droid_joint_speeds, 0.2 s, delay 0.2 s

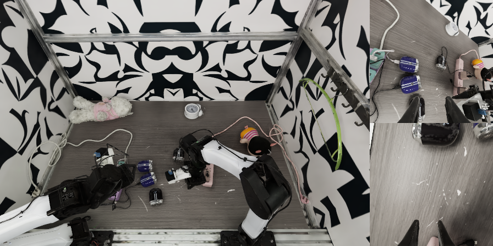R joints 38 96 65 -58 -18 -69, 202 -85 72, -18 26 -95, 95 30 -10, 26. L joints -59 47 43 -36 -31 -68, 201 131 206, 75 -30 -59, 12 -81 57, 31. Camera -132 -67 891, 63 0 -78, 0 -100 0

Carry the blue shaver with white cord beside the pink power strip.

[0.09, -0.14, 0.05, 0.02, -0.03, 0.00, 0.73, 0.96, 0.27, 0.03, 0.19, 1.33, 0.38, 0.69]
